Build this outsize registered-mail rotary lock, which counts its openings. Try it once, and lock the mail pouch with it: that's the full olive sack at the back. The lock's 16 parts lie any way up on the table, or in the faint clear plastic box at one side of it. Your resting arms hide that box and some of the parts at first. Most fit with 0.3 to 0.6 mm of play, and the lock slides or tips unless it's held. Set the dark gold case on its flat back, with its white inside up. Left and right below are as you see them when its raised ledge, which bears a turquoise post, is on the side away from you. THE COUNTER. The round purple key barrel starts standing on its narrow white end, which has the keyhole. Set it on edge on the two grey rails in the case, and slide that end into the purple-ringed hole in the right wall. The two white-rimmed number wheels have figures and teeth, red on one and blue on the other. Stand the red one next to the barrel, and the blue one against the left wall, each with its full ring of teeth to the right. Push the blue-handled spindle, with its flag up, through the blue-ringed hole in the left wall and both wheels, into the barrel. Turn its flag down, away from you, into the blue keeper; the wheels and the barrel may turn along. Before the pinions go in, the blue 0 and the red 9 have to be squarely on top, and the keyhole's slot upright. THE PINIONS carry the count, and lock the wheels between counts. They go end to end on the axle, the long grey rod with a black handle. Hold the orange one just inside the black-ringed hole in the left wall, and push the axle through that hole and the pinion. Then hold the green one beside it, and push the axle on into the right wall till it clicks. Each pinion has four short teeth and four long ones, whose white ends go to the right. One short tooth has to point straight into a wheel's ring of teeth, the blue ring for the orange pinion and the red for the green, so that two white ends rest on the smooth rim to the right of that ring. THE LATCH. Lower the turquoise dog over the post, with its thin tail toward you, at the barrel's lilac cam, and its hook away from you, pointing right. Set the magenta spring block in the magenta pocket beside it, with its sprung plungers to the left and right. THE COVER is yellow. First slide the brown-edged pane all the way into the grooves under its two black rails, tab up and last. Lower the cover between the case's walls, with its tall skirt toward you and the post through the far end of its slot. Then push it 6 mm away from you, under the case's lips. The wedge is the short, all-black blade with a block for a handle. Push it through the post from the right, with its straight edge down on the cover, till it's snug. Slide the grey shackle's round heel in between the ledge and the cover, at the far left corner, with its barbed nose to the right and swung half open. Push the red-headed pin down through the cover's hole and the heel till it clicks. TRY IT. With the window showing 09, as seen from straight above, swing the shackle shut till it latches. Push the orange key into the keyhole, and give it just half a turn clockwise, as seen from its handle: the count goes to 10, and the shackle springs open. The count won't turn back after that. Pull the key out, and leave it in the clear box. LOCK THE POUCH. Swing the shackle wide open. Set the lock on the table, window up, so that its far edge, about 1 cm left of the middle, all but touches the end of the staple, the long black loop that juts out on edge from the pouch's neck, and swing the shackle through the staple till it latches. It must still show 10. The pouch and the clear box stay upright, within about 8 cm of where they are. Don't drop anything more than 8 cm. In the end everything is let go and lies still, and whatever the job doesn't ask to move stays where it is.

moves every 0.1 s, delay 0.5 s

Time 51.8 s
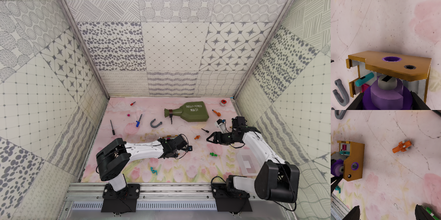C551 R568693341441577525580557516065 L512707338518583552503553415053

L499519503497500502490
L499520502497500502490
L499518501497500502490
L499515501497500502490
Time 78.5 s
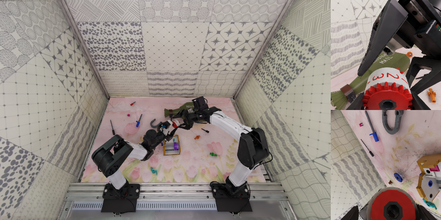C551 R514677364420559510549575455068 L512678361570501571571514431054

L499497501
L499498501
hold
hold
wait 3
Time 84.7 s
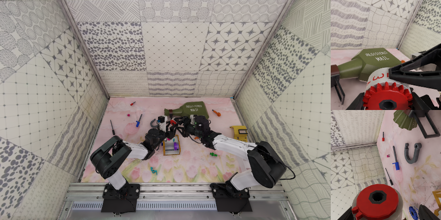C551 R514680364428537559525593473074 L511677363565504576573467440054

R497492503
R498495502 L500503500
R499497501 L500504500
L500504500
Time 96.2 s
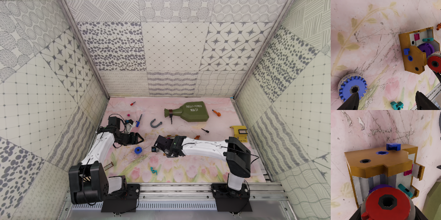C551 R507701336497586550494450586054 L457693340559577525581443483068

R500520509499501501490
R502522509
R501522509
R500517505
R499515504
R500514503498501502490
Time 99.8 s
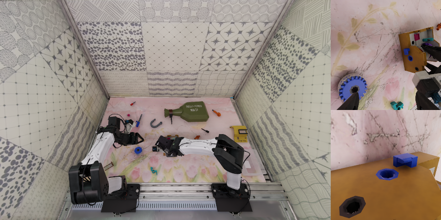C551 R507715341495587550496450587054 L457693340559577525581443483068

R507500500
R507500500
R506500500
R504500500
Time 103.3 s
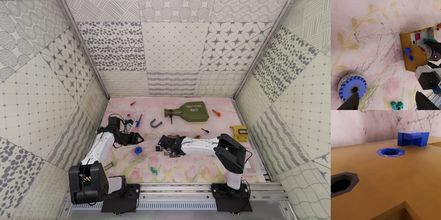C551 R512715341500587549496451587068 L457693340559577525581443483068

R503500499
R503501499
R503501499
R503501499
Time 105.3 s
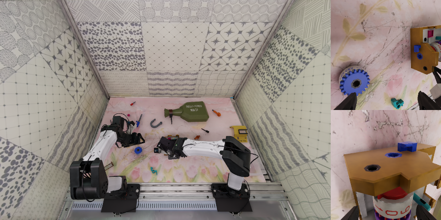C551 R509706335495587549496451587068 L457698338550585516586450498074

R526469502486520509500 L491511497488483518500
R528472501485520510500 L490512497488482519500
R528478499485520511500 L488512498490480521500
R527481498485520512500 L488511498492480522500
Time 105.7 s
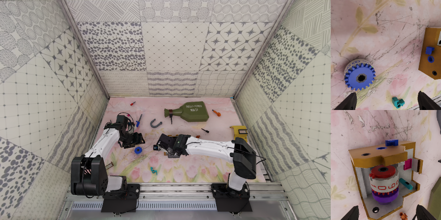C551 R510695334494588547504454588068 L456700338541591511590458510074

R526484498485520513500 L488511498495480523500
R525485499486520514500 L487510498497479523500
R524487500487520515500 L487506500498483518500
R524489500487519516500 L488503501499488512500
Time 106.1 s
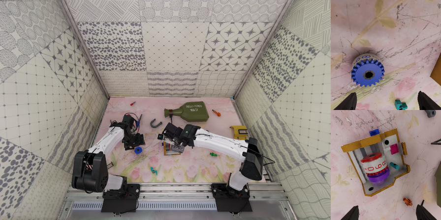C551 R518684336492592537527466590068 L456705336525597504593475526074

R524494500487519516500 L489500501500492508500
R524499499486519515500 L492498501500495505500
R523502499486518516500 L494498501500497504500
R522503499486518516500 L495498500499498504500
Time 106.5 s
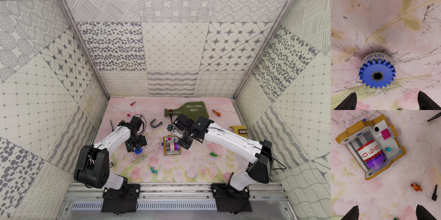C551 R527678337487595529550481585068 L455709334506600501591494540074

R522505500487518517500 L496498500499498503500
R520505501489517518500 L497498500
R518508502490517519500
R516508504491517520500
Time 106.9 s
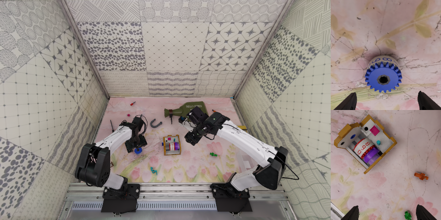C551 R537675338477595523569499573068 L454709335502600502589498545074

R515510507492517521500
R514512508493517521500
R512517508494516522500
R510519509495515521500
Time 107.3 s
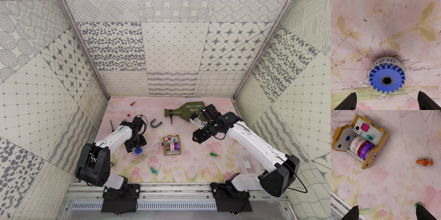C551 R547676338467593518581518555068 L452709335499600501588500547074

R504513509498510517500
R498512510500506514500
R495511509502504512500
R497514508501504510500
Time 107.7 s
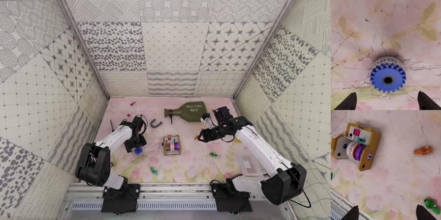C551 R555681338456588519586537534068 L452709335499600501588501547074

R499513508501504508500
R498509509502503507500
R499508508502503507500
R499507508502503506500
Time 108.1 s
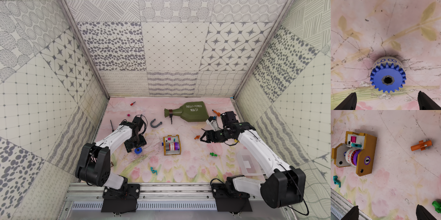C551 R557686339447582520584548523068 L452709335499600501588501547074

R499508507501503506500
R499508507501502506500
R499506506501502505500
R499504506501501504500
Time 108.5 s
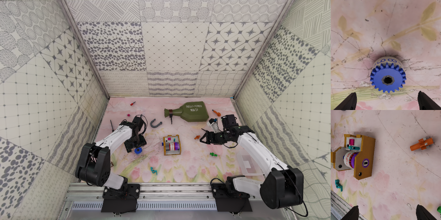C551 R558691339444580522583553519068 L452709335499600501588501547074

R498502505501500503500
R498502504501500503500
R499502504501500503500
R499502503501500503500
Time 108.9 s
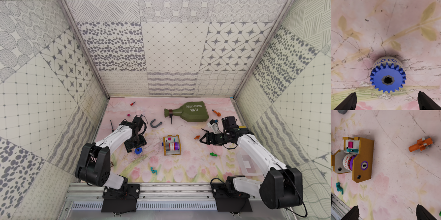C551 R558693339442578524582555516068 L452709335499600501588501547074

R499502503
R499501502
R499501501
hold
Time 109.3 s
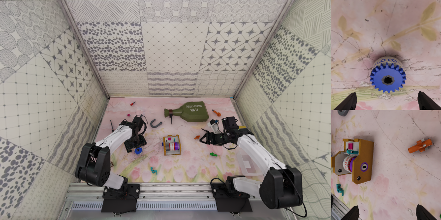C551 R558693340442578524581556516068 L452709335499600501588501547074

R500502500
R501502500
hold
hold
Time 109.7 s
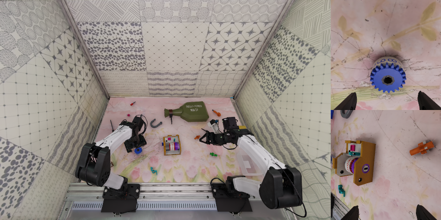C551 R558693341440576526580557517068 L452709335499600501588501547074

hold
hold
L501507501
L501513500
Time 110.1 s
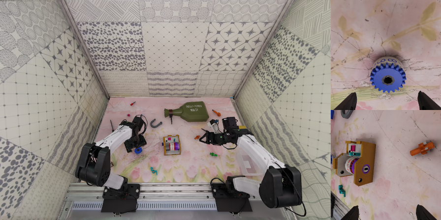C551 R558693341440576525580558517068 L452709335499600501588501547074

L500516500
L499518498499500499500
L499514497
L500513497
L499512496
L498514495
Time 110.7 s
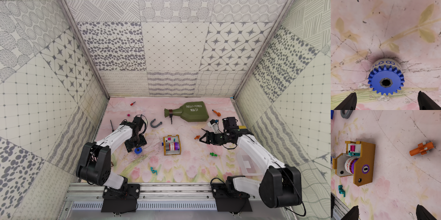C551 R558693341440576525580558517068 L453710336499600501588500547074

L498513495
L498512496
L498512496
L498510495
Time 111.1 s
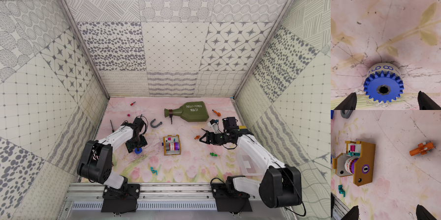C551 R558693341440576525580558517068 L453713336500600501588499547074

L498508494
L498506495
L498506494
L497506494
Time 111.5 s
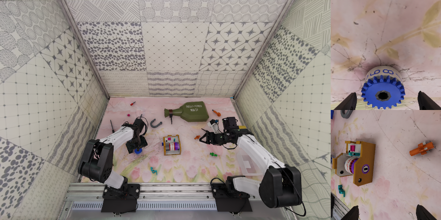C551 R558693341440576525580558517068 L453715336500600501588499547074

L497506494
L498505495
L498503498
L499501499
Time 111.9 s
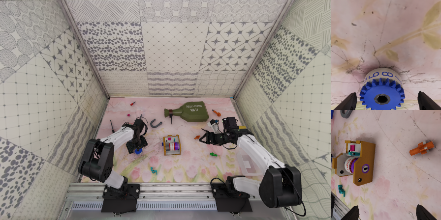C551 R558693341440576525580558517068 L453716336501600502588499547074

hold
hold
hold
L500500500500500500460
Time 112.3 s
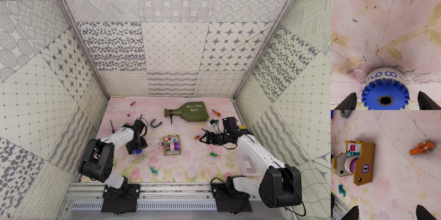C551 R558693341440576525580558517068 L453717335500600500589500546074

L500500500500500500460
L500500500500500500460
L500500500500500500460
L500500500500500500460
L500500500500500500460
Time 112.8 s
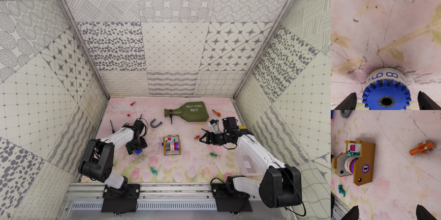C551 R558693341440576525580558517068 L453717335500600500589500546065

hold
hold
hold
hold
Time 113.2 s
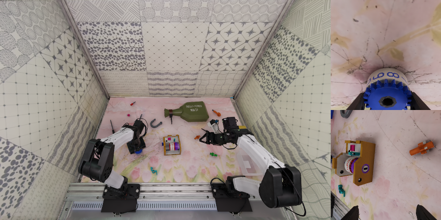C551 R558693341440576525580558517068 L453717335500600500589500546053

L500496500
R500500499 L500492499
L499477499
L499462499
L505460501503508501490
L510466502506515503490
L512478498507521505490
L513483498507524507490
L512482503509525508490
L511482505511525508490
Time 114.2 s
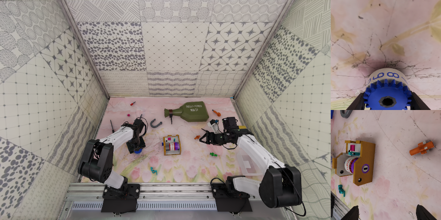C551 R558693341440576525580558517068 L453711335500600500589500546053

L511481507512525508490
L511480509513525508490
L512480510513525508490
L513480511513526508490
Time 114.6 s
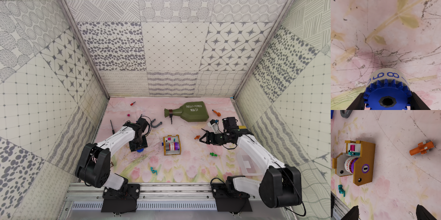C551 R558693341440576525580558517068 L458708334497600504597502524053

L514480512514526508490
L515478514514525508490
L516478514515525508490
L517477515515525508490
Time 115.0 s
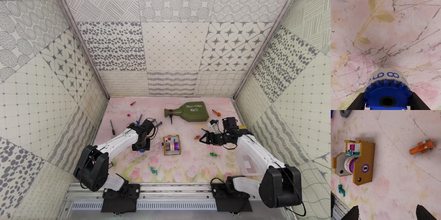C551 R558694340440576525580558517068 L462706333492599512600508498053

L518476515516525508490
L519475515516525507490
L520473516516524507490
L520473516516524507490
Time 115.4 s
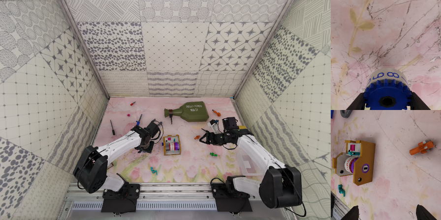C551 R558693340440576525580558517068 L466704333488597520595517473053

L520473516516524508490
L521473515516524508490
L521472515516524508490
L522471515517523508490
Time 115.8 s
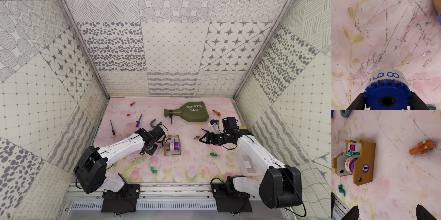C551 R558693340440576525580558517068 L471702333486594530582528450053

L523471515517523508490
L524470515517523508490
R492487500496502501506 L523471515516521507490
R484475500493504501506 L521472514516518506490
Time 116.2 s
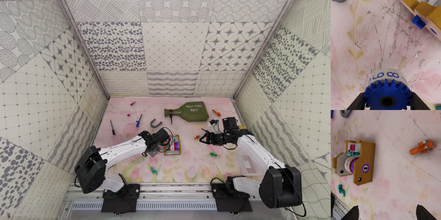C551 R558693340440576525580558517068 L475700334486590540563539433053

R479463501491506502500 L520473513515516505490
R473461503490508502500 L520473513514515505490
R471468502487510501500 L520474512514515505490
R469474500484511501500 L520474512514514505490
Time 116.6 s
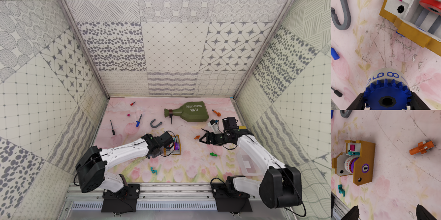C551 R558693340440576524580558516070 L481697335488585551540551424053

R467478502484512500500 L521474511514514505490
R466478503484513500500 L521474511514514505490
R465479504486514500500 L521475511514513505490
R464481504486515500500 L522475511514513505490
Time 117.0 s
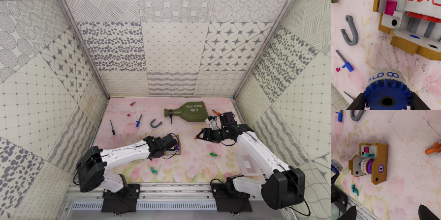C551 R549681340439577522579560509073 L484695336490581558521559422053

R463483505486515500500 L522475511514513506490
R462484506486515500500 L522476511514513506490
R461496507485517500500 L524475510515515507490
R461507506483519500500 L526473510516516508490
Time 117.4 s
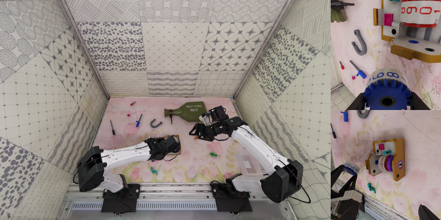C551 R537674340441579515579561495073 L488692336493576565504565424053

R472510506487515500500 L522476509514512506490
R483505509493511501500 L522477509515512507490
R492496511499507502500 L523476509516514508490
R493493511502504502500 L527474508517516510490
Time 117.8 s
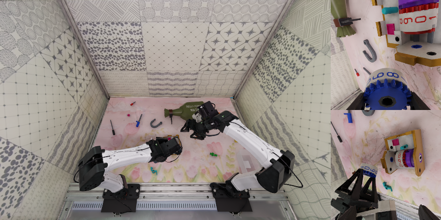C551 R524669339442581511578559478073 L492690337497570571486570430053

R494493510503503502500 L527475507518517512490
R494493510503502502500 L526477507518515512490
R495496508503501501500 L523478506517513511490
R497499506 L520478506515511509490
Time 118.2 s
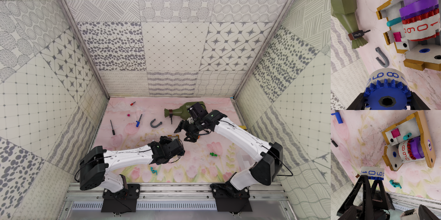C551 R519673338445583506576553462073 L498687338502564577467573440053

R498501503 L515481505512506504490
L513482505511505502490
L512484504510504502490
L513484503510504503490
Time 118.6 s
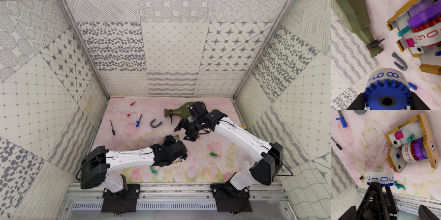C551 R518671340443582508574555461073 L504684339507556583449573455053

L514483503510504502490
L514483503510504502490
L512483503509503500490
L509485502507501498490
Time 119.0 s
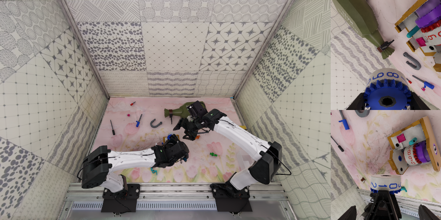C551 R517671341444582510574555461073 L507682340511550586437571467053

L506487502506500497490
L505488501505499496490
L504489501504499496490
L504489501504498495490
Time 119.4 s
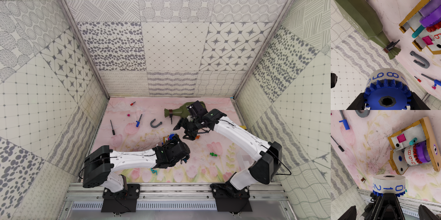C551 R517671341443582510574555461073 L510680340513546588431568475053

L504490501503498495490
L503492501502499496490
L502494501501499497490
L501496501
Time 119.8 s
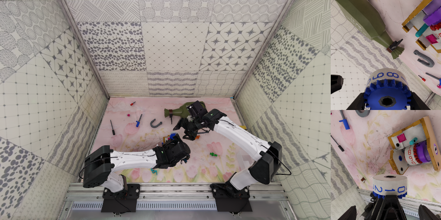C551 R517671341443582510574555461073 L511679340514544589430567477053

L501497501
L501497500
L501498500
L501498500
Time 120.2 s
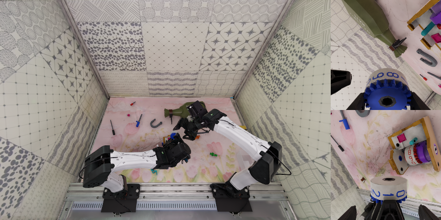C551 R517671341443582510574555462073 L512678340514542590432570478053

L501498500
L501498500
L501498500
hold
hold
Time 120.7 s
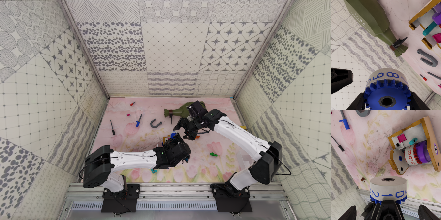C551 R517671341443582510574555462073 L511678341514542590432570478053

hold
hold
R496506500
R493511500
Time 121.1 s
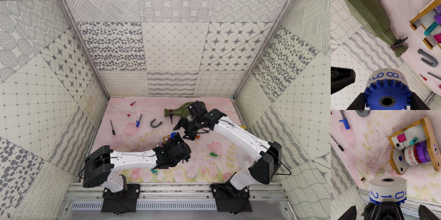C551 R517671341443582510574555462073 L512677341514541590433571478053

R491515501500500499500
R492518503
R495517503
R496515503
R496514503
R495515502
R496516502
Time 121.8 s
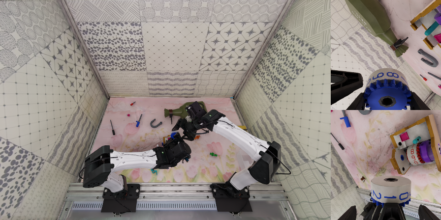C551 R515672340443582509575556464073 L512677341514541590433571478053

R496515502
R497514502
R498512502
R499511501
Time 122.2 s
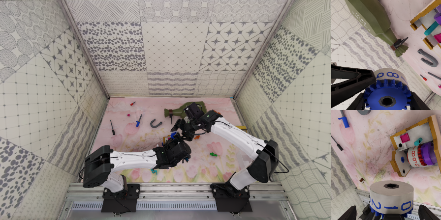C551 R513674341444582510575556464073 L512677341514541590433571478053

R500510501
R500510500
R500510500
R500508500
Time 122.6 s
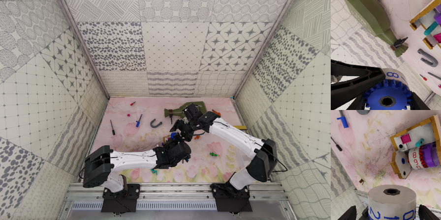C551 R512676341444582510575556464073 L512677341514541590433571478053

R500504501
hold
hold
hold
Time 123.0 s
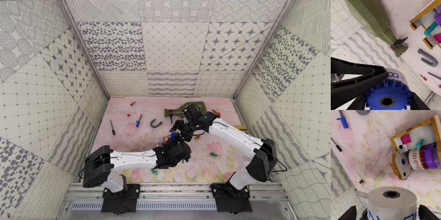C551 R512677341444582510575555463073 L512677341514541590433571478053

hold
R501500499500499500460
R501500499500499500460
R500500500500499500460
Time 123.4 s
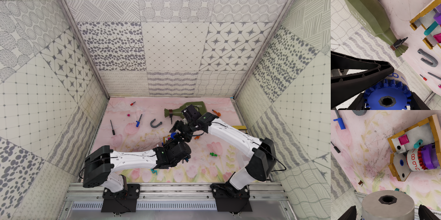C551 R512678341444582510574555462073 L512677341514541590433571478053

R500500500500499500460
R500500500500499500460
R501500500500499500460
hold
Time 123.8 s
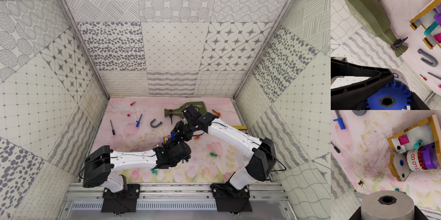C551 R512679341444582510574555462054 L512677341514541590433571478053

hold
hold
hold
L500500500500500500514
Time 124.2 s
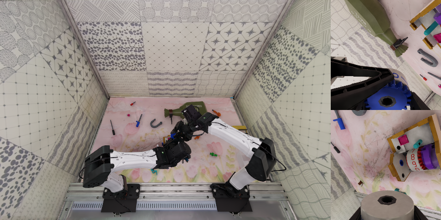C551 R512679341444582510574555462054 L512677341514541590433571478053

L500500500500500500509
L500500500500500500508
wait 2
R499498500
R499498500
R499498500
